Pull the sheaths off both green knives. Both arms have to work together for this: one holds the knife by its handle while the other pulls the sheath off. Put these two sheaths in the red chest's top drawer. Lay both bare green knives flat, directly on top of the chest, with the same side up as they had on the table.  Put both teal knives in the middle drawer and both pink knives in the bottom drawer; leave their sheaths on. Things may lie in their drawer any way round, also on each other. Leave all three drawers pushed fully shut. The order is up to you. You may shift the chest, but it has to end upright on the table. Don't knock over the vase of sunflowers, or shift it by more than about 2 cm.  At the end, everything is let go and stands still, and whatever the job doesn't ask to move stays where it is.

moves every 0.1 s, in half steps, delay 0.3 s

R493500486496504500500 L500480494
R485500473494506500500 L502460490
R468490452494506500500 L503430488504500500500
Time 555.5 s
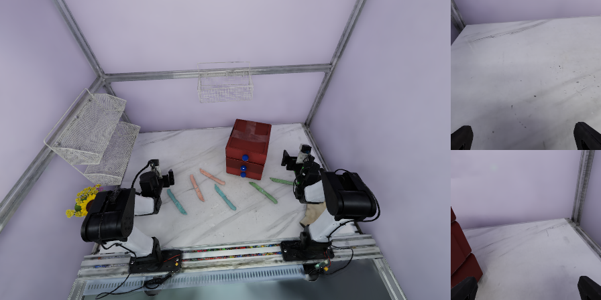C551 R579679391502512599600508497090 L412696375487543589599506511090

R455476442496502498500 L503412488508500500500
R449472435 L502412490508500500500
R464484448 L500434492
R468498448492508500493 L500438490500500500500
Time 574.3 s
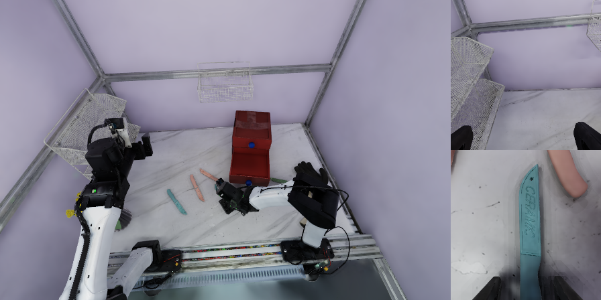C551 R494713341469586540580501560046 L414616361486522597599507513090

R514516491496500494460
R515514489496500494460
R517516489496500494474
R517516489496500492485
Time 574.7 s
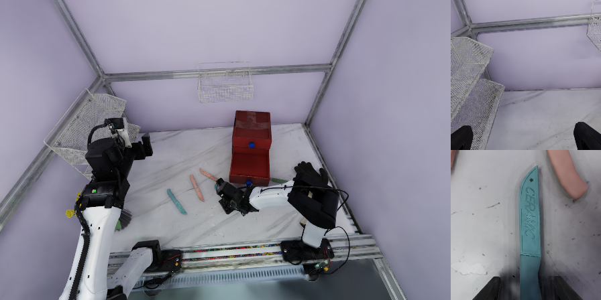C551 R494713341469586540580501560037 L414616361486522597599507513090

R517514489496500492485
R517514489496500492485
R525506485495500488490
R531498483493502486490
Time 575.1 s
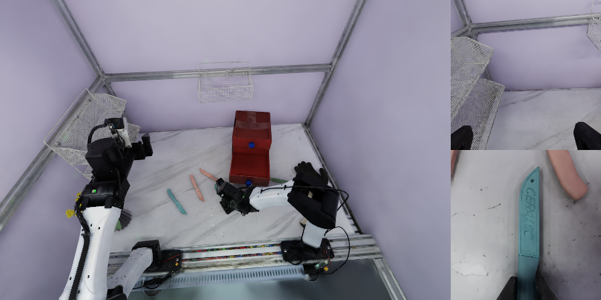C551 R493713341468586540580501560016 L414616361486522597599507513090

R533464484493502486490
R533432484495502486490
R527394485500502492490
R510360492508502502490
R494332502517502513490
R488320501523502519490
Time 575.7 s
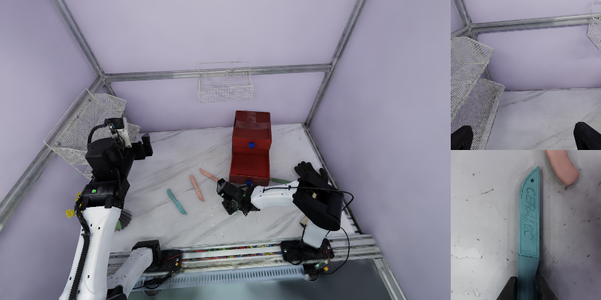C551 R498711339475590537580497560016 L414616361486522597599507513090

R494328496523500519490
R500338492521500517490
R516346511515498515490
R525348531511494515490
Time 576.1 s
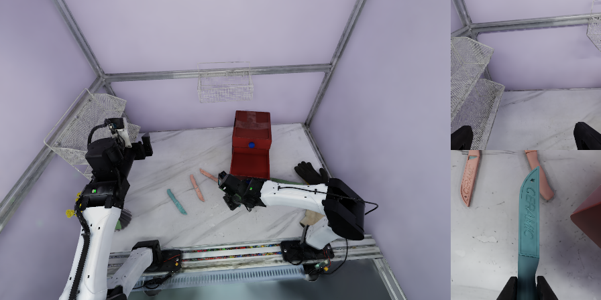C551 R499691337472587541579497561016 L414616361486522597599507513090

R542382552506494510490
R553416563500492506490
R555446561496490500490
R534458538496486500490
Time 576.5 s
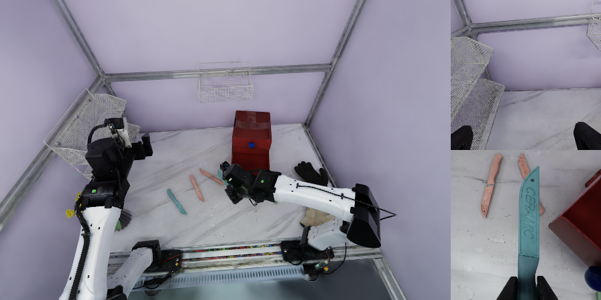C551 R501672339468584544579498561016 L414616361486522597599507513090

R526458539496484502490
R528466547494482500490
R535470558492482498490
R541470562494482496490
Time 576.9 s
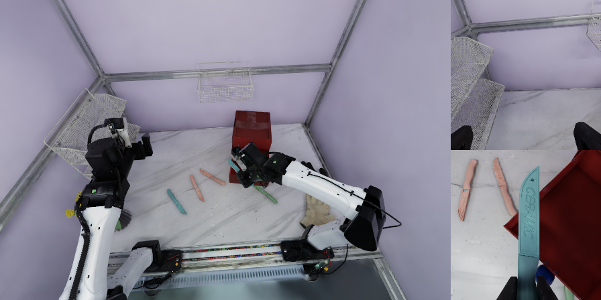C551 R512668350471587541580498560016 L414616361486522597599507513090

R534470552494480498490
R526470539494478500490
R511470525498482502490
R507468520502484502490
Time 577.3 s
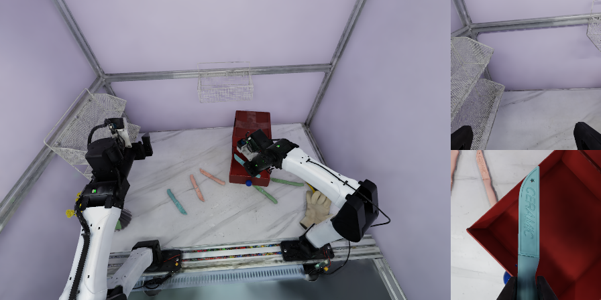C551 R520668359475591533578499563016 L414616361486522597599507513090

R503468520504488504490
R505466524504490504490
R507466526506494504490
R503468524506494504490
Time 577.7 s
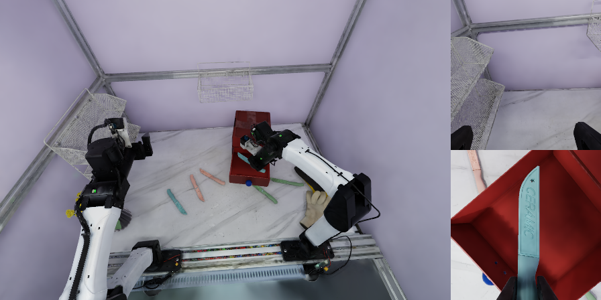C551 R524669363476593527575500567016 L414616361486522597599507513090

R501468520506494506490
R499468522506494506490
R501468522506496506490
R497468520506496506490
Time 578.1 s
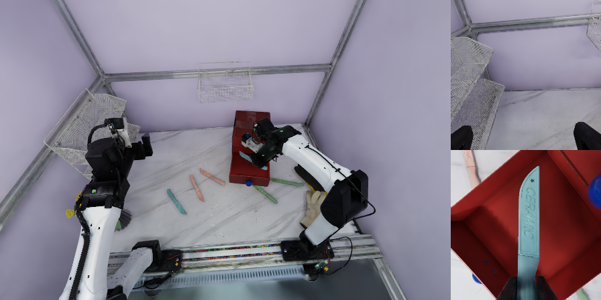C551 R527669366477594524573500569016 L414616361486522597599507513090

R495468516508496506490
R491468512508496506490
R490468510508496506490
R490466510508498508490
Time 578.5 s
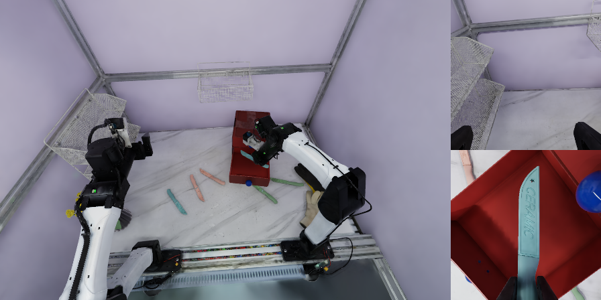C551 R529669368478595523572500569016 L414616361486522597599507513090

R489468512510498508490
R492472510508498506490
R496480506506498504490
R498484504506500504490
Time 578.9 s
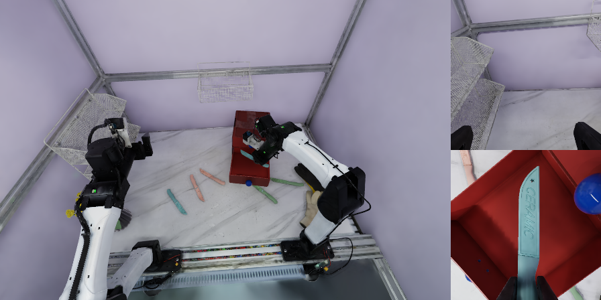C551 R528668369477595523572500570016 L414616361486522597599507513090

R500492500
R500494500
R500494500
R500494500
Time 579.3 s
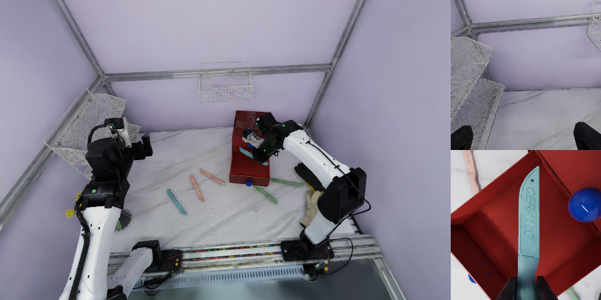C551 R527666370475594524571501570016 L414616361486522597599507513090

R500496498
hold
hold
R500506498
R500508498
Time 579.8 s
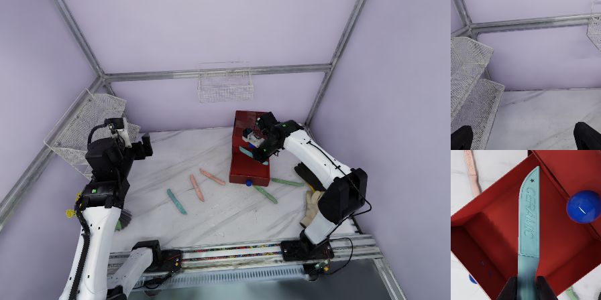C551 R527665370475593526571500570016 L414616361486522597599507513090

R500506500
R500506500
R500504500
R500504500
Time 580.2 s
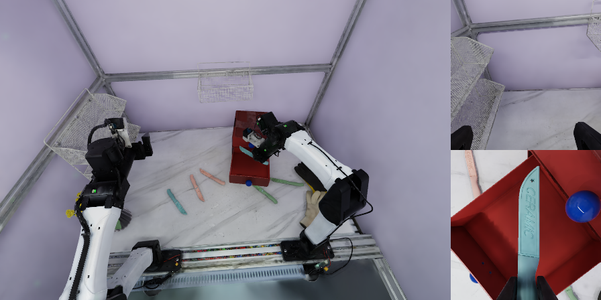C551 R527664370474593526571500570016 L414616361486522597599507513090

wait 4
R496508508502502502490
R491512516506504504490
R485528521508506504490
R481538525512508507490
R483554523512508507490
R485564519512506507490
R487560515512502505490
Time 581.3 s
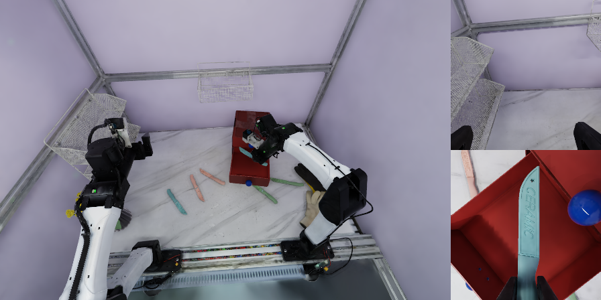C551 R527668371474593527573500569016 L414616361486522597599507513090

R489556514512500503490
R489540514510500502490
R492532510508500502490
R492520510506500500490
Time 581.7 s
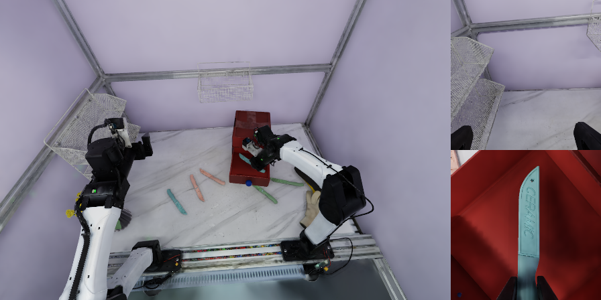C551 R527682371474593527575502566016 L414616361486522597599507513090

R494516506
R494508506504500498521
R494508504502500498521
R494506502502498498517
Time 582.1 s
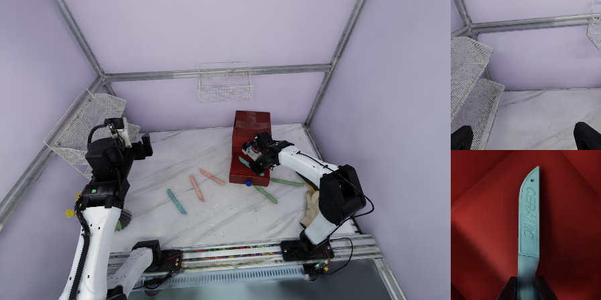C551 R527688371473592528575502566016 L414616361486522597599507513090

R496506502
R496506500
R496506500
R500496492496498496500
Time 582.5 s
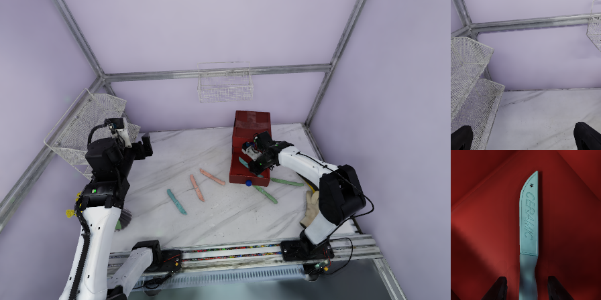C551 R526688371473592529575501566036 L414616361486522597599507513090

R507486486492500494500
R505458486492502494500
R500426490496502494500
R478408497502504498500
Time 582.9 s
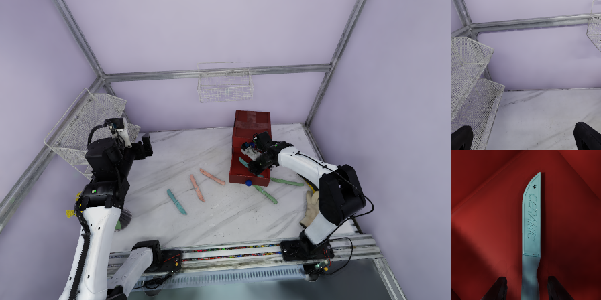C551 R526688371473592529575501566036 L414616361486522597599507513090

R464406494504506500500
R445428487504508500500
R435450483504508500500
R441474485500510498500
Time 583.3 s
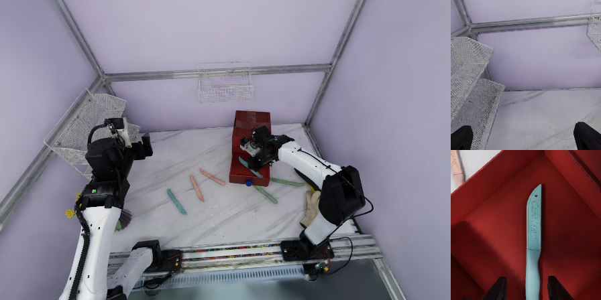C551 R523678371474592529575500566036 L414616361486522597599507513090

R439488485500510498505
R437492485500510498505
R427488482502508500500
R450488492502508502500
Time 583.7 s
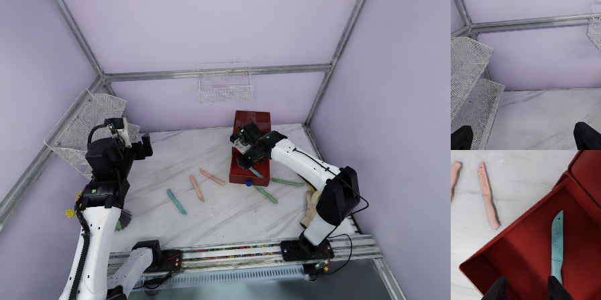C551 R512670368472590532574499567036 L414616361486522597599507513090

R450490494504510502500
R446494493506510502500
R426494490508508504500
R438492491508506504500
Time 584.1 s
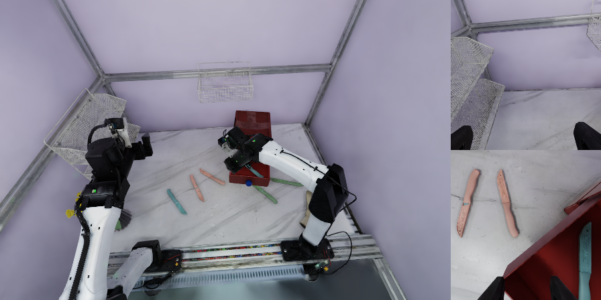C551 R500670364472591532574500567040 L414616361486522597599507513090

R440496493508508506505
R440500495510510508505
R424504490512508511500
R438502493510506508500
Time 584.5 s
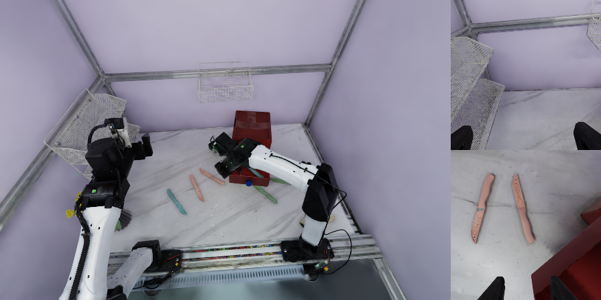C551 R491672360472590532574499567040 L414616361486522597599507513090

R440506491510506508500
R442508493510510508500
R431514485512510511500
R443510487510506508500
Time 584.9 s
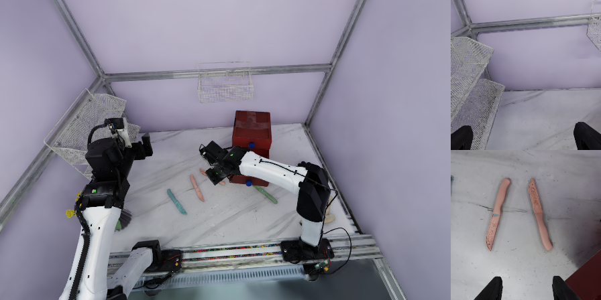C551 R481676355471589534575499566044 L414616361486522597599507513090

R443514487508506508505
R444516489510508508505
R435526483510510506500
R447518483508506506500
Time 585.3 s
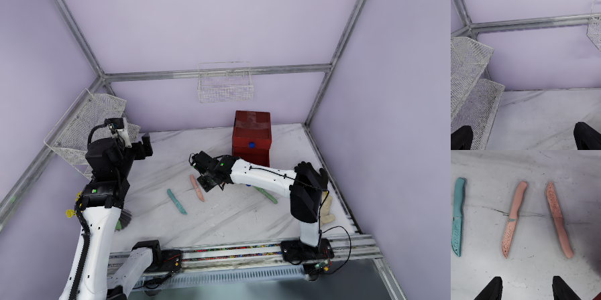C551 R472680349469588536575499566045 L414616361486522597599507513090

R443516483508506506500
R443512487510508508500
R431518485510510508500
R445516485508506506500
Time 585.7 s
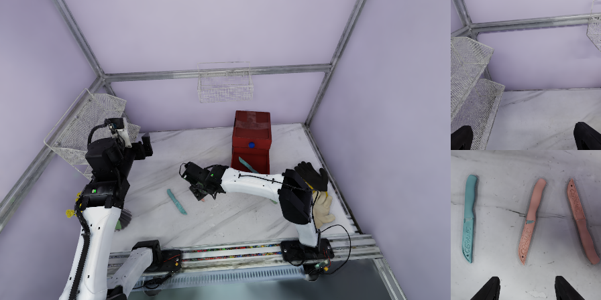C551 R464686344469587537575499566049 L414616361486522597599507513090

R445518483508506506505
R445518485508506508505
R433520485510508508500
R425532482508504508500
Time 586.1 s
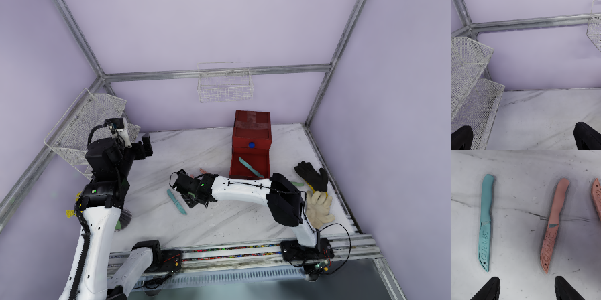C551 R456691339468587538575499566050 L414616361486522597599507513090

R425540484508504506500
R446528497506504506500
R451524514506504504500
R453522526506504504500
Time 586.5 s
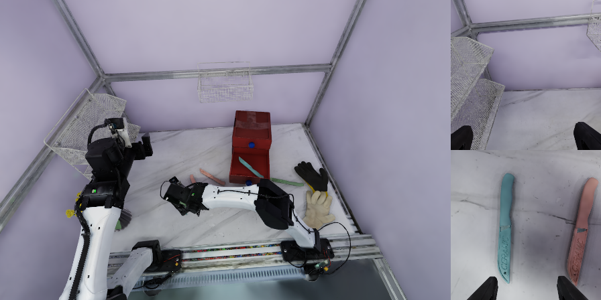C551 R448696334466585540575499566053 L414616361486522597599507513090

R450526538506504506500
R464534540506504502500
R480528537504504500500
R484522533504504502500
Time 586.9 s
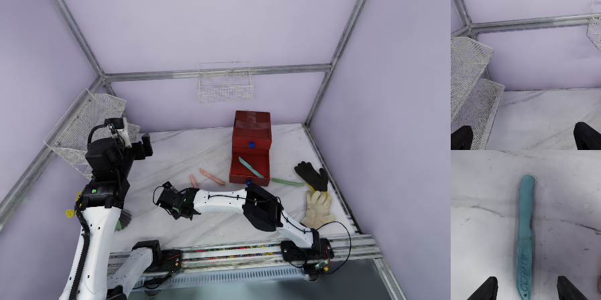C551 R438703333464584540575500567053 L414616361486522597599507513090

R486516535506504504500
R486510533506504504500
R489514529506504502500
R493514526
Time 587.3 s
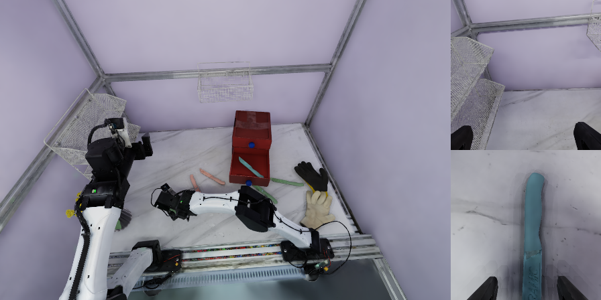C551 R436709334465585540575500566053 L414616361486522597599507513090

R495514526
R497510526
R499514524
R503520522
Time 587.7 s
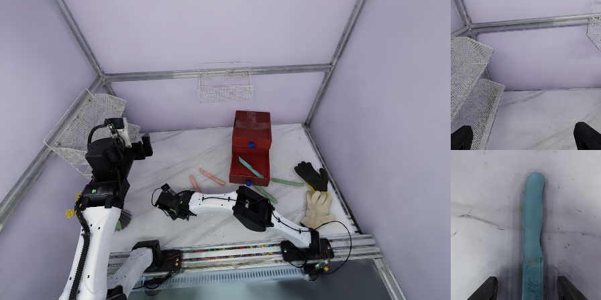C551 R434712335465584540575500566053 L414616361486522597599507513090

R507524522
R509524520504502496500
R509522520504502496500
R509518522504502496500
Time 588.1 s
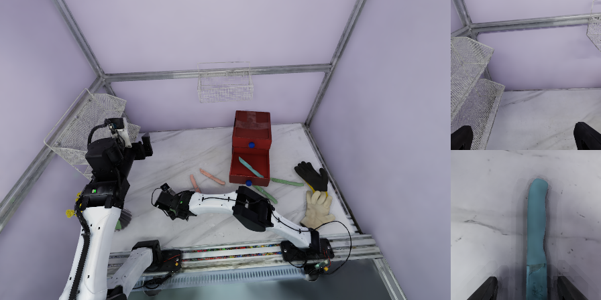C551 R433712335463583541575502566053 L414616361486522597599507513090

R507516522502502496500
R507514522502502496500
R507512518
R507512512
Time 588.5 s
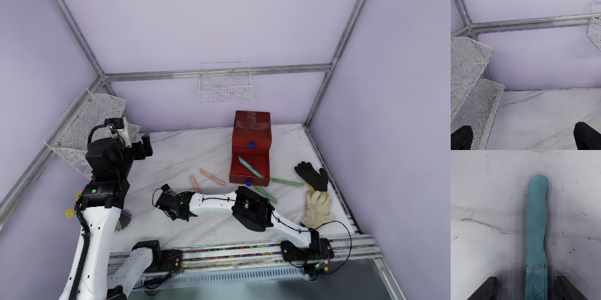C551 R433713335463583541575501566053 L414616361486522597599507513090

R506512506
R506512502
R506512500
R506512498
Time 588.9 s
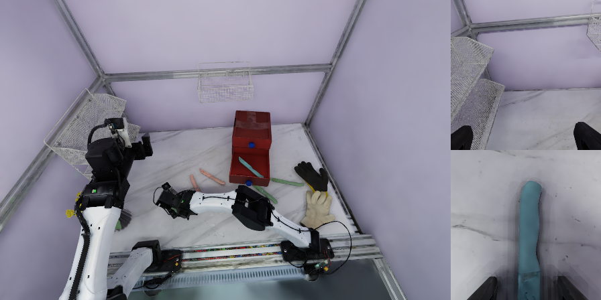C551 R433713338463583542576501566053 L414616361486522597599507513090

R508512498
R508510498
R508510498498500496460
R508510498498500496460
R508510496498500494464
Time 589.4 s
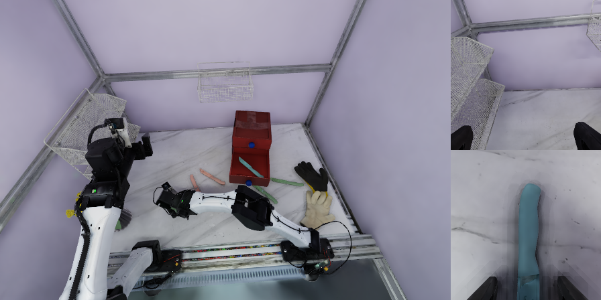C551 R433713338462582543576501565053 L414616361486522597599507513090

R508510496498500494482
R508510496498500494483
R508510496498500496483
R514500495498500494490
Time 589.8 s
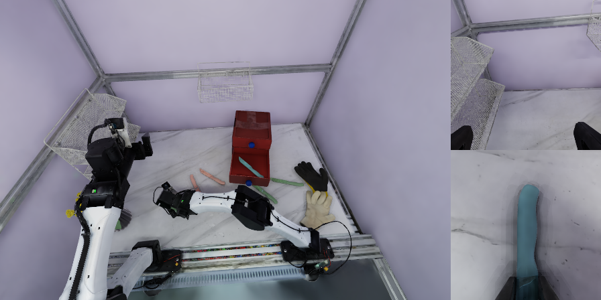C551 R433713339462582543576501565018 L414616361486522597599507513090

R518490493498500490490
R522458495496500490490
R524426495496500490490
R526392501498500496490
R526362507500498506490
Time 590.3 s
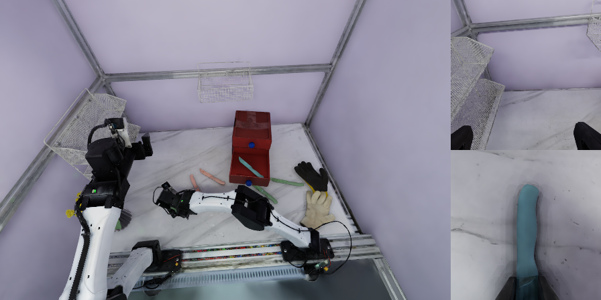C551 R433713339463582543576500565018 L414616361486522597599507513090

R537338520501498514490
R523344517503498520490
R499358512505498526490
R501356514505496530490
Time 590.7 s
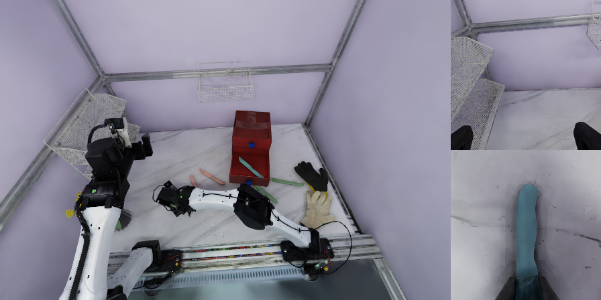C551 R441711339475588540576492565018 L414616361486522597599507513090

R523368513503494524490
R543362516503494524490
R547350526505496526490
R519362523507496528490
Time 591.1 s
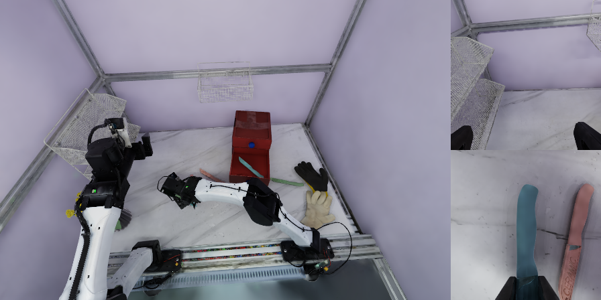C551 R448702342476589539577492564018 L414616361486522597599507513090

R494384510509496528490
R502394506507494526490
R524392507505494522490
R543376514505494524490
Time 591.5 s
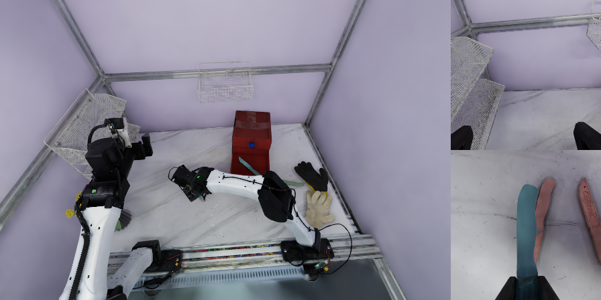C551 R458693347477590538577493563018 L414616361486522597599507513090

R527370519509496528490
R529368521511496529490
R531376518509494526490
R545384516507494522490
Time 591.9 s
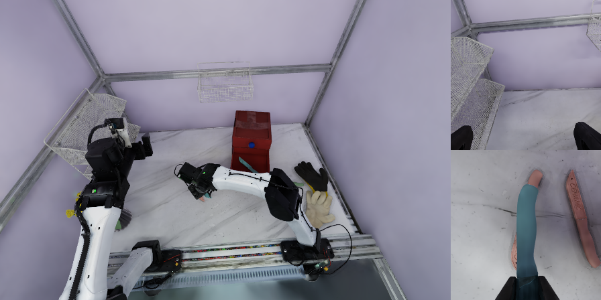C551 R465691348478591536577493564018 L414616361486522597599507513090

R529392511507494522490
R533388516509496522490
R537388514509494522490
R551384516507494522490
